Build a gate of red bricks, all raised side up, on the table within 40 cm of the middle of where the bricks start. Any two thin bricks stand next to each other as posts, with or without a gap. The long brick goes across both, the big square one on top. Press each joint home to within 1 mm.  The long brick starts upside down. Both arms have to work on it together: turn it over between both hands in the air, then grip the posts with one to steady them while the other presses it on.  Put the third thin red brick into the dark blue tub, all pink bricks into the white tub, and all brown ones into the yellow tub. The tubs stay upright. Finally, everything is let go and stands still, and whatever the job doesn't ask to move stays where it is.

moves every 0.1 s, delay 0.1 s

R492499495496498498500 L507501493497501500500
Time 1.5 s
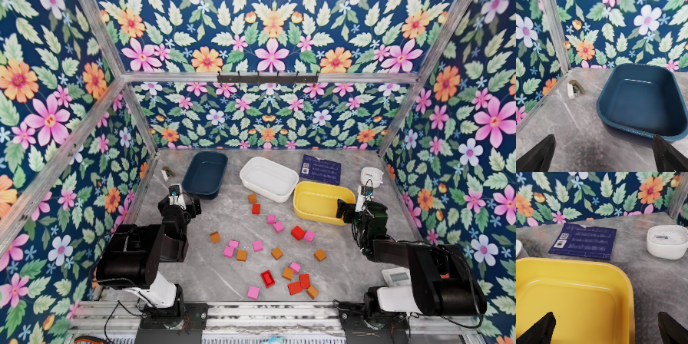C549 R589695380501537593600508495095 L427691383482519596598505518095

R484499490493495497500 L513502486494503500500
R474495484488492495500 L521503477490505500500
R468491482486491493500 L525505471487505499500
R466492480483491491460 L527513467483505500460
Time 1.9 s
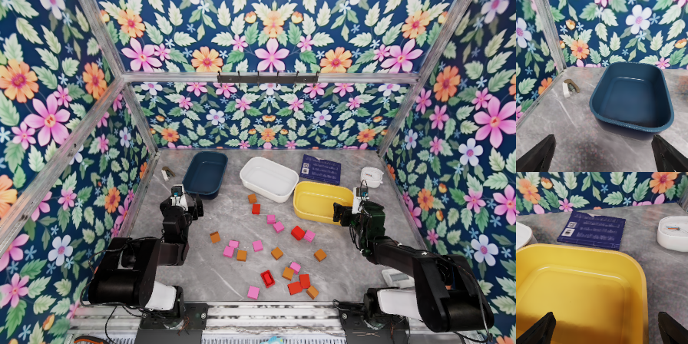C549 R583695377496545589600506502095 L432688380486521597599505513095

R468498477481492490460 L526522464479505500460
R471503473478492489476 L524529462476504501468
R473504471478493489500 L522531461475503501488
R473501471479493489500 L522528461476503502494
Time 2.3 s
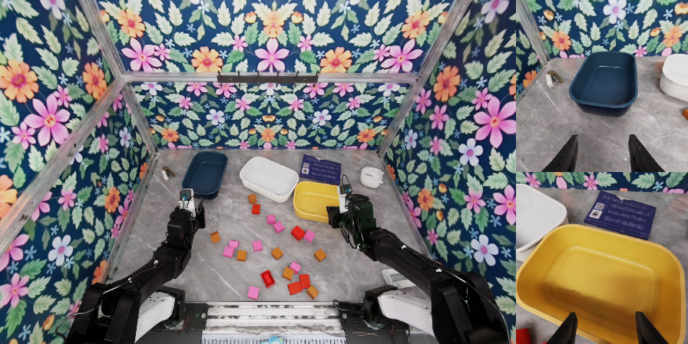C549 R570693371488559580599500515054 L443688370496533594600505503048

R473499471480493489500 L521521463478503502500
R474500472480493489500 L520514465480502502500
R474502472479493489500 L519511465480502502500
R474504471479493489500 L519511464481501502500
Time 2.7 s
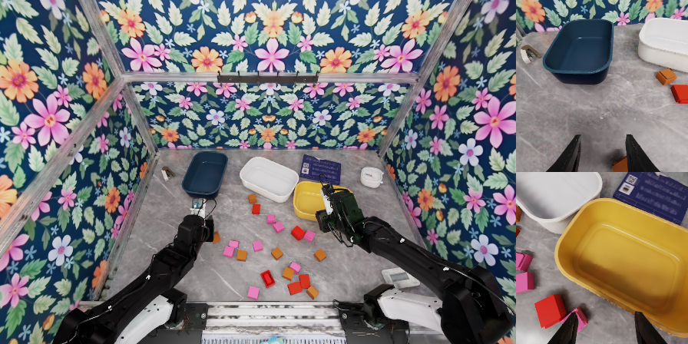C549 R558692363485574565596495528053 L454692359504550586600505492045

R474504471479493489500 L518510464481501502500
R474503471480493489500 L517509464482501503500
R474503471481493489500 L516507465483500503500
R474503471481493490500 L517507466484500503500
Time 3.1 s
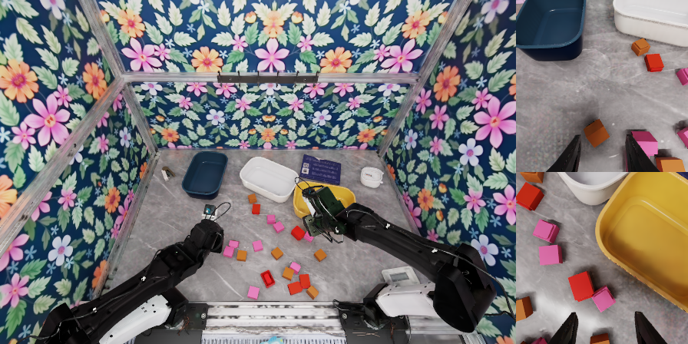C549 R546693356486587547591493540053 L464694348511564576599503483045

R474503471481493490500 L517508466484500503500
R473503470480492490500 L515510469484500503500
R471503469479492490500 L515510471486500502500
R471504468479491491500 L510513481489499501500
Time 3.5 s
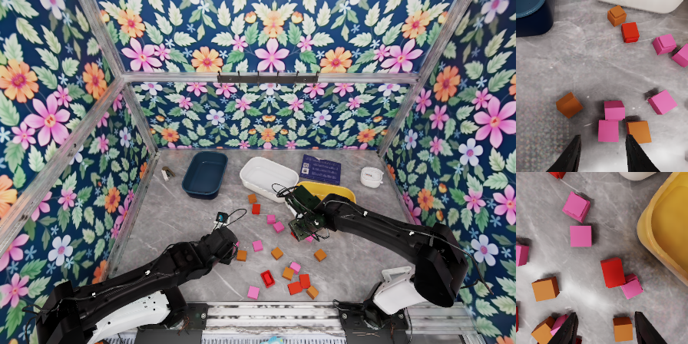C549 R537694350490594532587493549053 L472696339514575565597502477045

R473505468480491491500 L507516488492498501500
R484503474484494493500 L503510496495498500500
R487504476486495493500 L501509499497498500500
R489504479487496493500 L501507501
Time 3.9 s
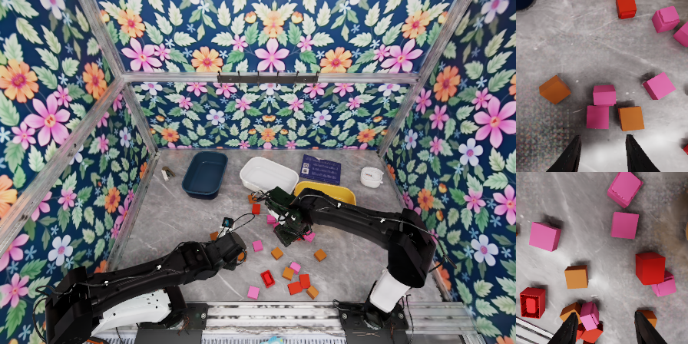C549 R526696343495599513580496560053 L475701334512582557597502476045

R486505480488495494500 L501508502
R491503483490496495500 L499508501
R497505486493498496500 L498506500
R500506489495499496500 L497504500
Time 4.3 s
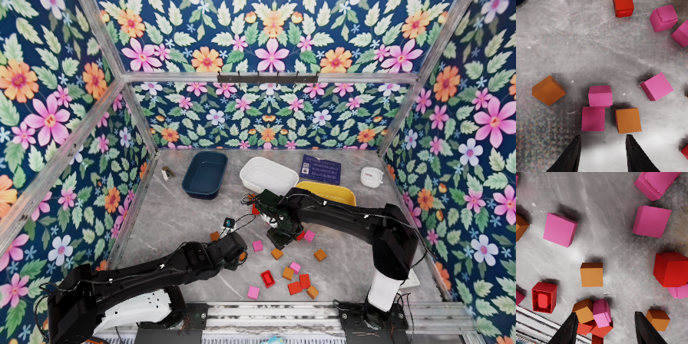C549 R521698339498600505578499563053 L476702334514582556597500476045

R499507491496499497500 L496504500
R499509492496499497500 L496504500
R499507493496499497500 L495504500
R501508493497499497500 L496503500
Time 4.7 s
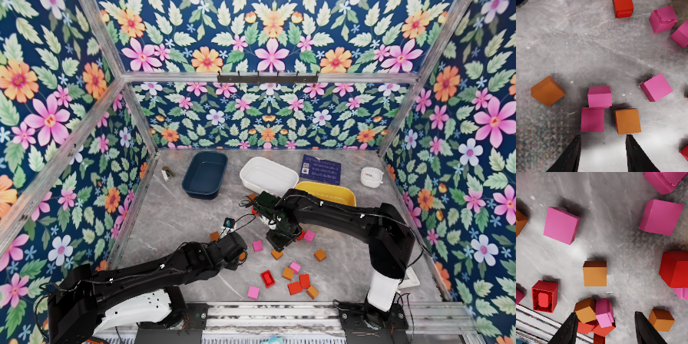C549 R521700338500600502577499564053 L476703334514581556597500476045

R501510494497499498500 L497503499
R501511494497499498500 L499502499
R502510493497499498500
R503508493497499497500
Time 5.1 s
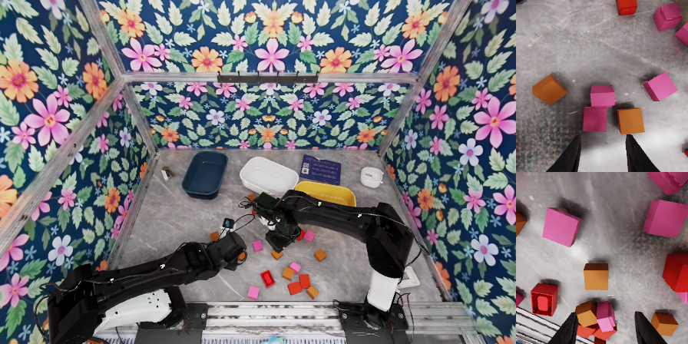C549 R520701338499600502577499564053 L476703334513582556597501477045

R503505493497499497500
R503505494497499497500
R503504494497499497500
R503504494498499497500
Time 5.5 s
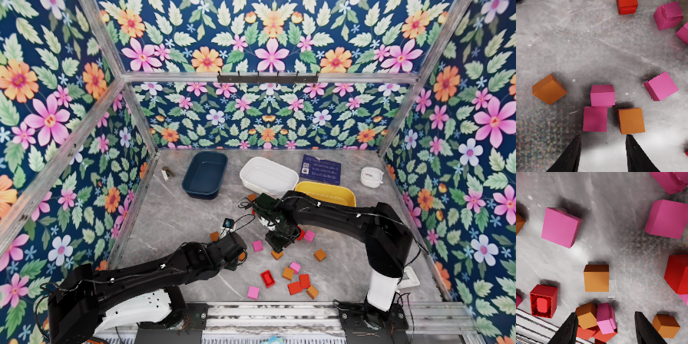C549 R520702338499600501577500564053 L476704334513582556597501477045

R503503494498500497500
R503501495
R503501497
R503501498
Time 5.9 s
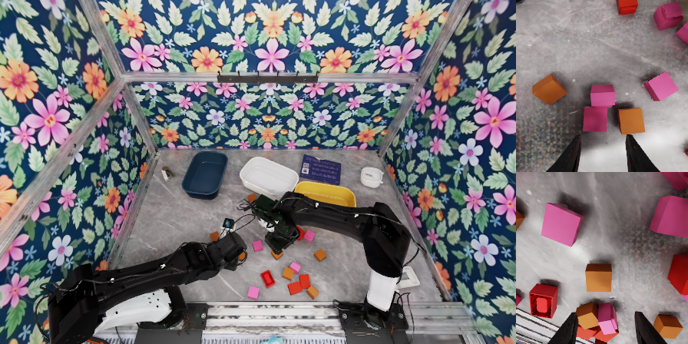C549 R520703337500600500576499565053 L476704334513582556597501477045

R502500499
hold
hold
hold
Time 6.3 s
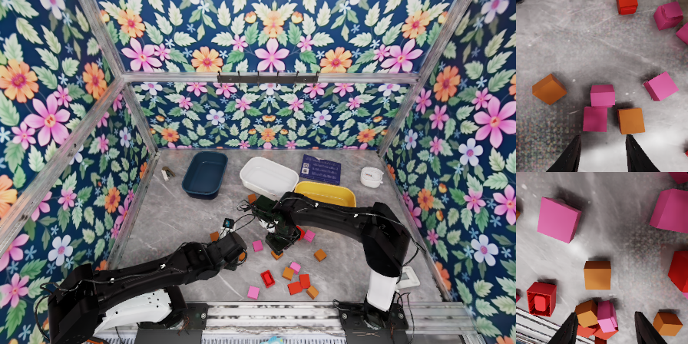C549 R521703336502600499577499564053 L476704334513582556597501477045

hold
hold
R495507501500500501515 L497502502496500501500
R490514501501501501515 L495504503491501503500
R489518501501501502509 L494507505487502503500
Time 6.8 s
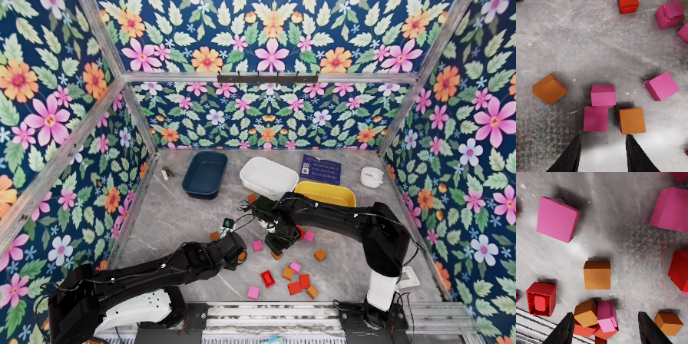C549 R521704336502600499577499564063 L475704334511583555598501478045

R491520501 L497505505484504503500
R493512502502501503500 L503507505488505500500
R494504503502501503500 L506510504491506499500
R494501503502500503500 L507507501495506498500
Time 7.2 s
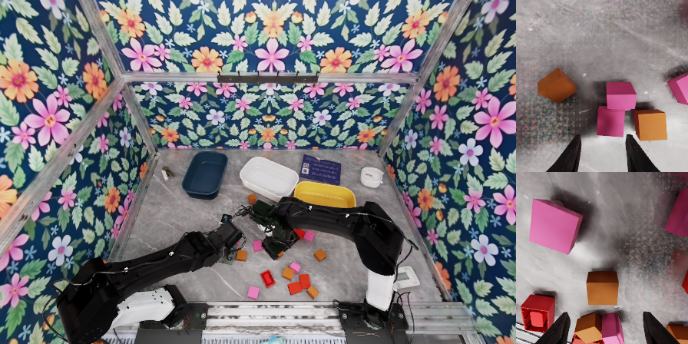C549 R519709336502600499577499563068 L471708336506590543598503480045

R495500502 L508502502498505497500
R496500502 L508498502500504497500
R497500501 L506498502500503497500
R497511502 L505498502500502498500
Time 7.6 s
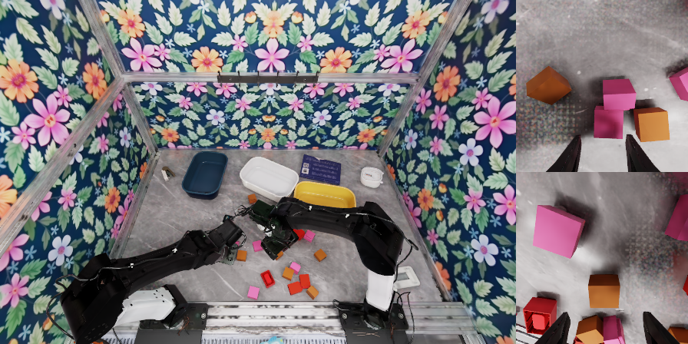C549 R518709336501600500578499563068 L472710336507592540597502477045

R498522501 L505498502
R499527501 L505508504
R498527502 L504519506
R496517503 L503525507
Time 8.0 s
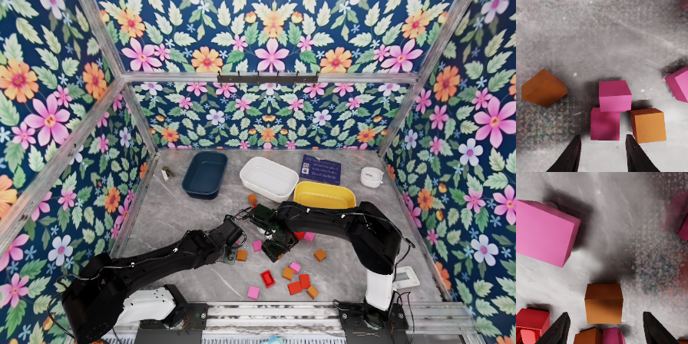C549 R519713336501600500577499563068 L473710336509592539597501476045

R495508503 L502525505
R496502503 L504513506
R498502502 L505504505503501497500
R499502501 L503500504502500498500
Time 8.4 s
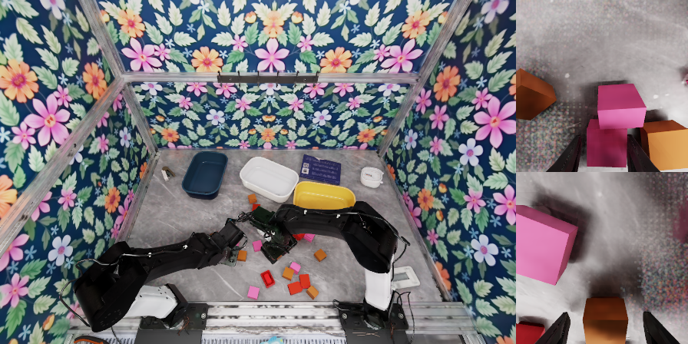C549 R518717336500600500577500563068 L473718337508592538597502475045

hold
R500501500500500500484
R501501500499500500484
R501501500499500499491 L499502499
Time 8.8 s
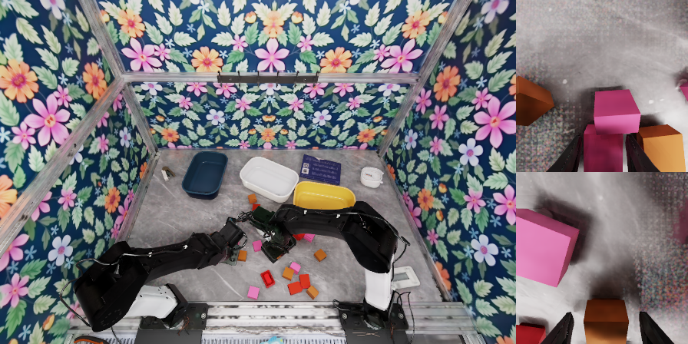C549 R518717337500600501577500563061 L474717338510591540597500475045

L499502499
L499501499
hold
R499498501500500501460
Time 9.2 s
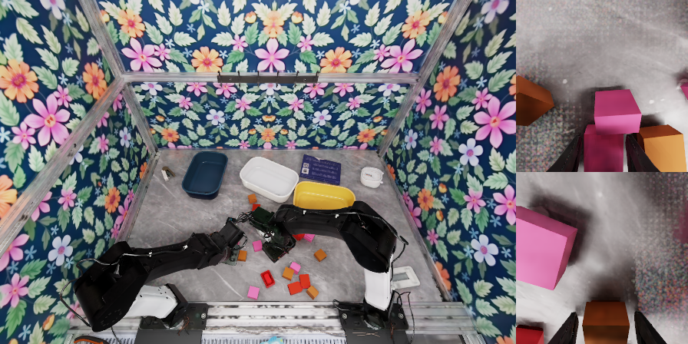C549 R518718336500600500577500563053 L474718338510591540597500475045

R499498501500500501460
R499498501500500501467 L499501499500500500460
R499498501501500501471 L499500499500500500460
R500484503501500501471 L499500500500500500471
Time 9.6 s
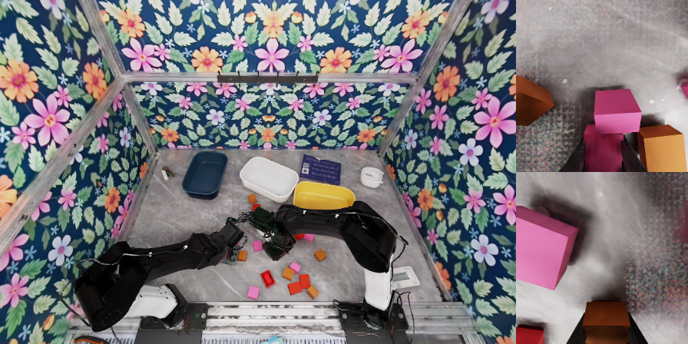C549 R518718336500600500577500563031 L474718338510591540597500475031

R502469504501500501471 L499501500500500500471
R501469504 L500501500500500500471
R509461516502500502490 L501484502
R520456527503500502490 L502468505
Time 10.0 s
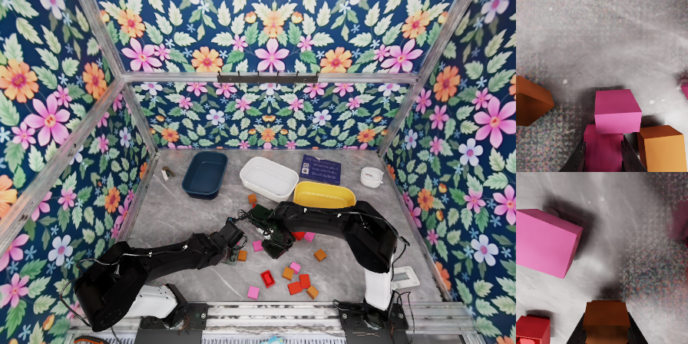C549 R517714337501600499577500564031 L474718338510591540597500475031

R526457535504500502490 L507461517501501500490
R527460535504499502490 L513460530503503499490
R524467529504497501490 L514469533502504500490
R523470527504496500490 L514479533500505501490
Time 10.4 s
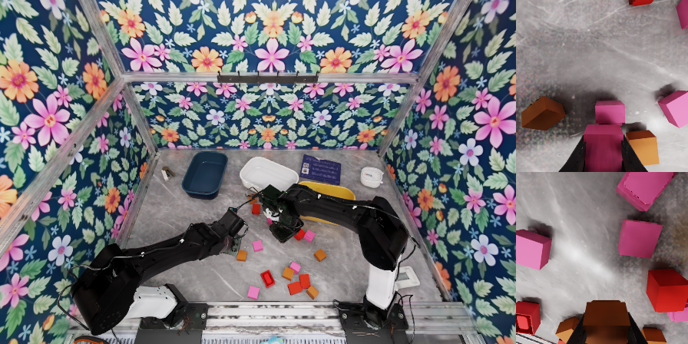C549 R523706346498600501579501561031 L475709343511590541597499476031

R523470528504496500490 L516482535500505501490
R523470530505497501490 L518482537501505500490
R524470532505497501490 L519480539502506499490
R525472531505497500490 L520480540503506499490
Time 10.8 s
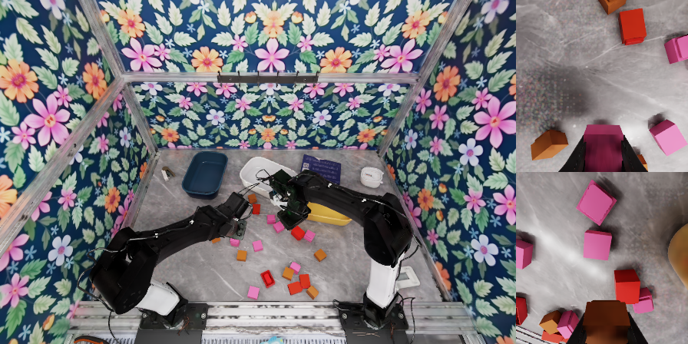C549 R529699356498600502579501561031 L479704355511591541597501474031

R524473530505497500490 L519481539503506499490
R524478530504497500490 L520481539502506499490
R525484531504497499490 L519481540502505499490
R525489531503497498490 L519481539502505499490
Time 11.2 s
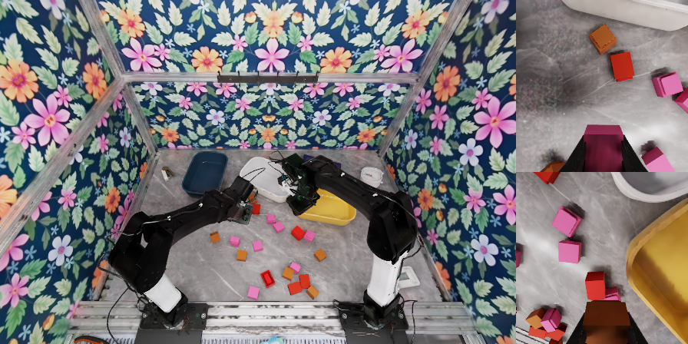C549 R536692366495600507579500561031 L484700367513590542595500470031

R524502531502497498490 L519481539502505499490
R522512530502497498490 L519482538502505500490
R521517529503497499490 L518483538502505500490
R516523528504497500490 L518484538501505500490
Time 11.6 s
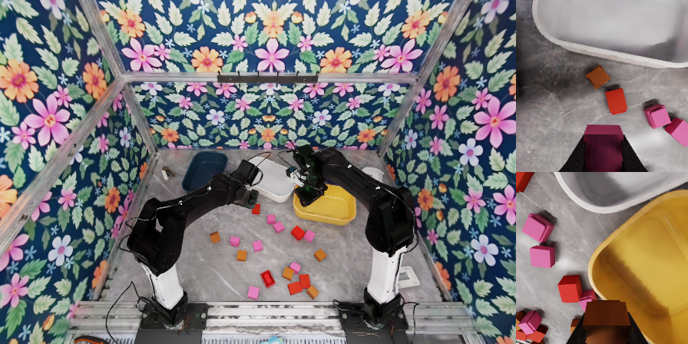C549 R545692376496600508579498562031 L491694382515588544594500467031

R513530527505497501490 L518485538501505500490
R511536523504497500490 L517485537501505500490
R508539518503498500490 L517490537501505500490
R505537516503498500490 L518494538501505500490
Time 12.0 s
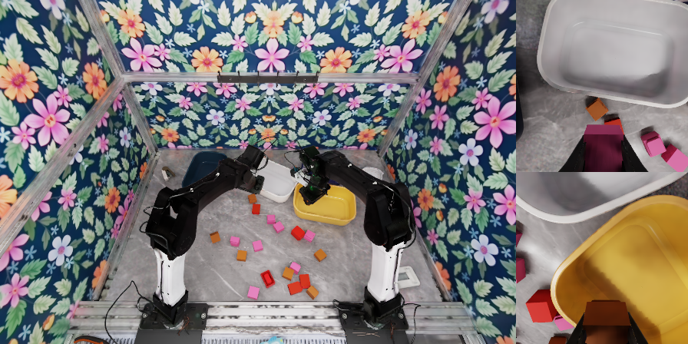C549 R550700382496599510578497563031 L496690395517587546593501464031

R503534514504499500490 L517497538501505500490
R502528512504499501490 L517506536500505500490
R501523510503499500490 L516512534500505500490
R501519508 L515516531501505500490
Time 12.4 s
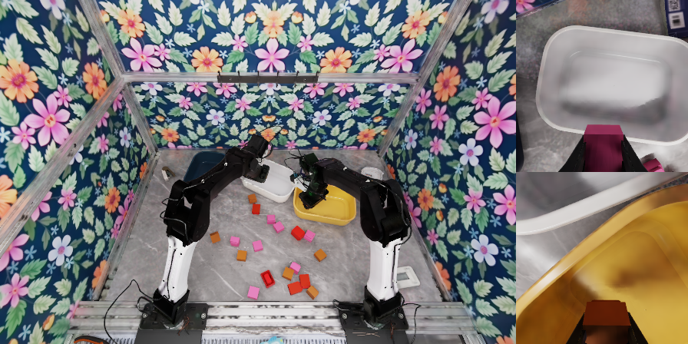C549 R551710385496599511577497563031 L501690408519586547592501461031

R501513506 L511512521501505500490
R502510503 L510511516501504499490
R503507502 L510508516502503498490
R503506502 L511507517502503498490
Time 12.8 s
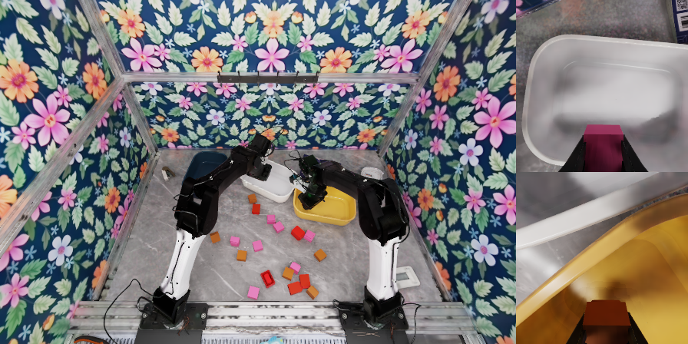C549 R551713386495599512577496564031 L503697414520587545591502458031

R503506501 L510508517503503498490
R503506500 L509507515503502498490
R503505500 L508504514503502498490
R503504500 L509501515503502498490
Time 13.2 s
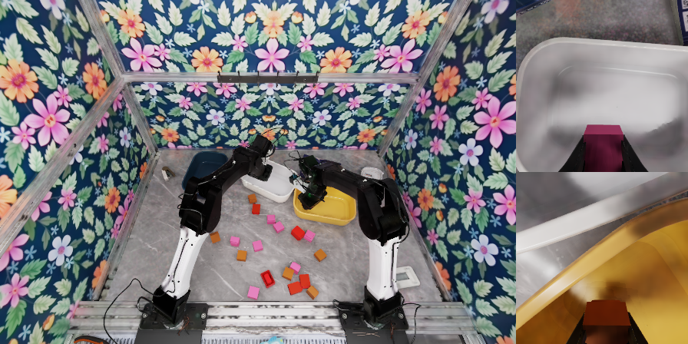C549 R551713386495599513577496564031 L504701416520587544590501457031

R502502501 L509500515504502498490
L508502513503502498490
L507503511503502498490
L507501511503502498490
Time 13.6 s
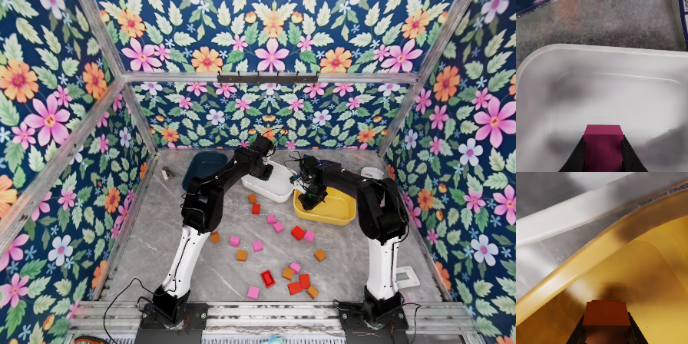C549 R551714386495599512577496564031 L505702419521587545590502456031

L507498510503501498490
L507496509503501498490
L507495508503501498490
L506496507503501498490
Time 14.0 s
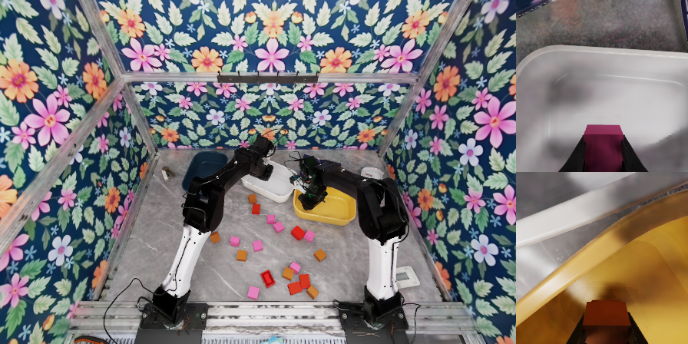C549 R551714386495599512577496564031 L506703419521587545590502456031

L506497507503501498490
L505497506502501498490
L504498504
L502499502
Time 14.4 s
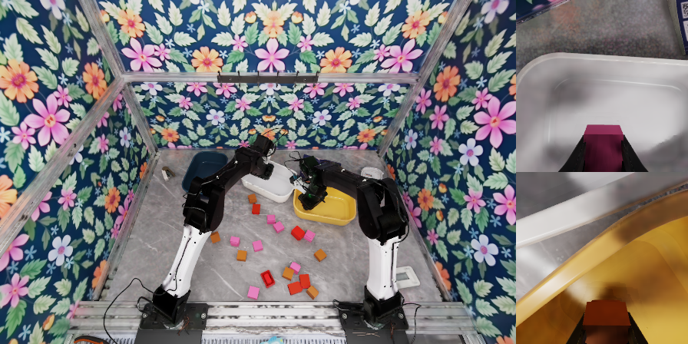C549 R551714386495599512577496564031 L507703421522586547589501455031

hold
hold
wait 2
L502515505
L504529510500501500490
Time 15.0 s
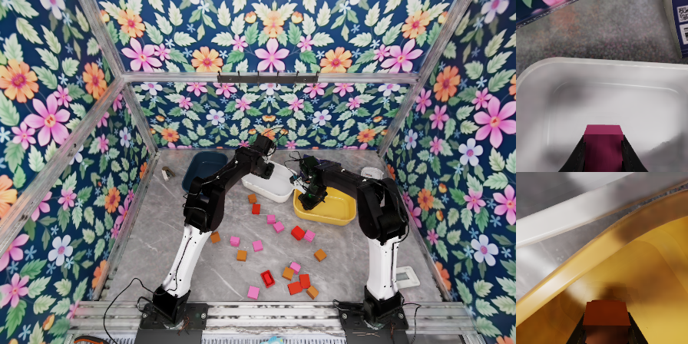C549 R551714386495599512577496564031 L507702421523585547589501455031

L504532511
L502532507
L501524505
R500499499500500500515 L501510504503500499515
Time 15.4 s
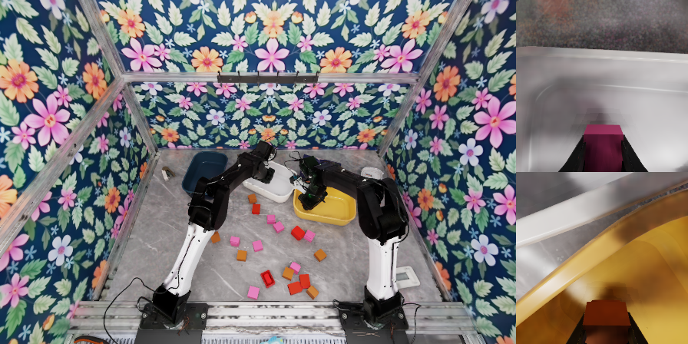C549 R551714386495599512577496564031 L508713424523586545589501454031

R500499499500500500515 L500507501502500499515
R500489499500500500514 L499496499500500500514
R500480499 L499483498
R499466498501501501500 L498467497500500500508
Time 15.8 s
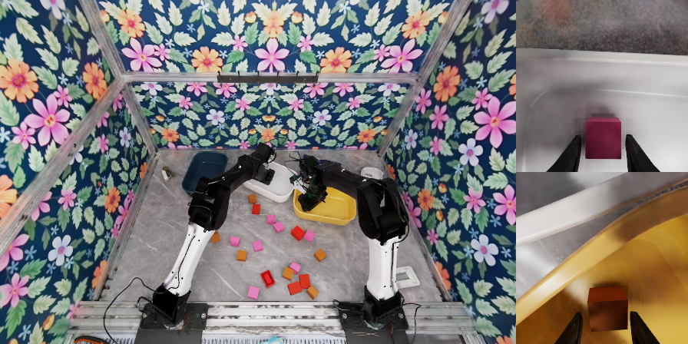C549 R551714386495599511577496564045 L508715424524585547589501454045

R497452500502502501500 L497456495499500501507
R494445493504506502500 L494452485497499501500
R492441485506509503500 L490450476495497502500
R490445474508514503500 L485456464492496503500
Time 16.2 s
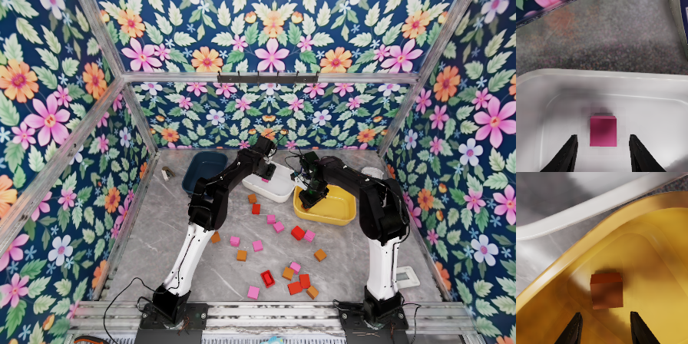C549 R552707385496599510579497562045 L508706424523585547589501454052

R485451466508517503500 L484454458492495503500
R484466459507520503500 L482457454493494502500
R485476458506522503500 L480466450492493503500
R486484459506523503500 L480477448491493503500
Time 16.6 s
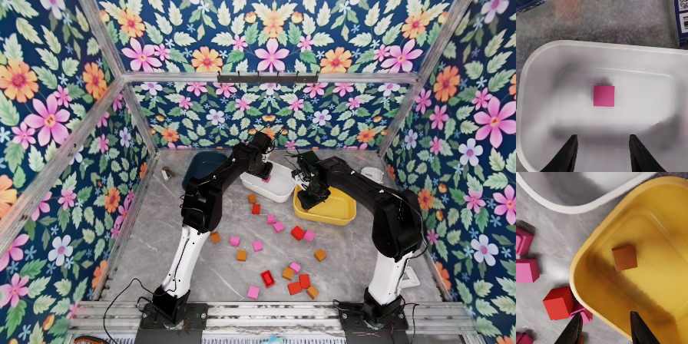C549 R547696374497599516586494551045 L503697415520589541590499457052

R485485462508524504500 L482484448491493504500
R484487464510525504500 L481489448491493504500
R484489466511525505500 L481489449492493504500
R484491467511526506500 L480489449492492503500
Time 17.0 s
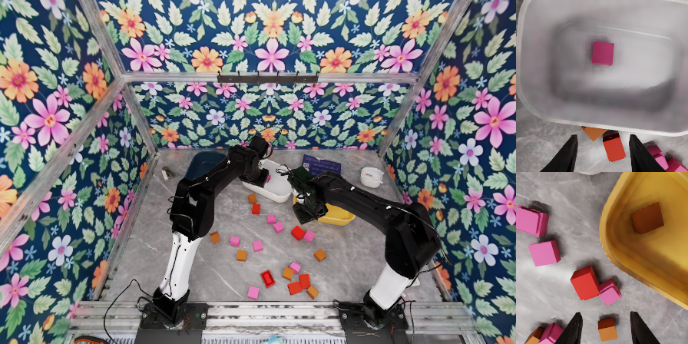C549 R543695359501598519594492534045 L499696401515593532592498462052

R485493468511526506500 L480489450493492503500
R485493468511526506500 L480490450493492504500
R484493468511526506500 L480492450493493504500
R485494468511526506500 L480494449492493504500
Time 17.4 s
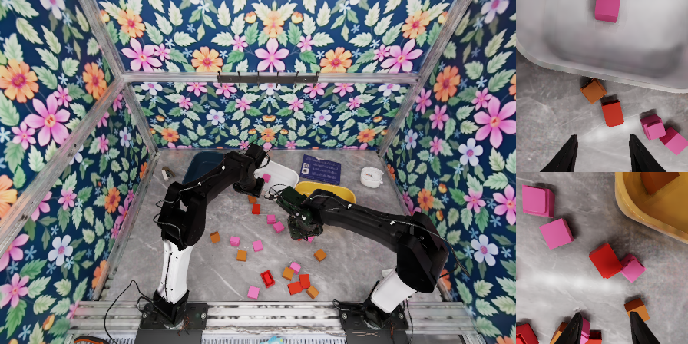C549 R537697346505597524598491515045 L494696388512596525594497467052

R486494467511526506500 L478495449492493504500
R488495466511527505500 L478495449492493504500
R489495466510527505500 L479495448492493504500
R491497465510527505500 L479495447492493504500
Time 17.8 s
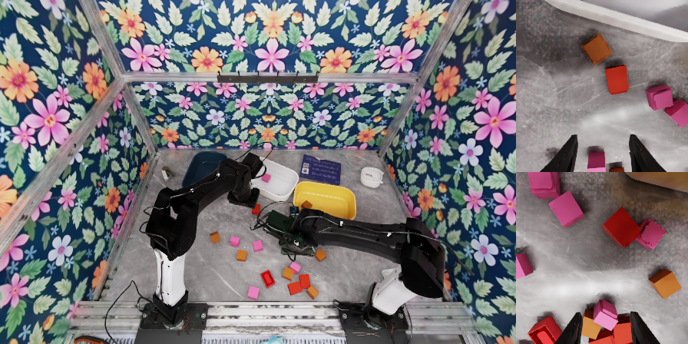C549 R531698336507596529600493498045 L489697376508598518596497472052

R493501465509527503500 L479496447491493504500
R494506466508526502500 L478498447491493504500
R495508469508525501500 L478500448491493504500
R497502482507520502500 L483499458493494504500
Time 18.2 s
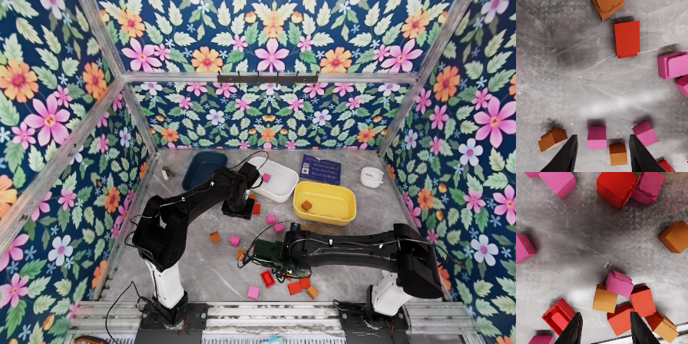C549 R526700322510594533598497478045 L484698364505599512597498477052

R499502492507516502500 L485500462493495504500
R499502500506512503500 L486501466494495503500
R498504500506508502500 L485503465493496503500
R498502500505505502500 L488499471495497502500
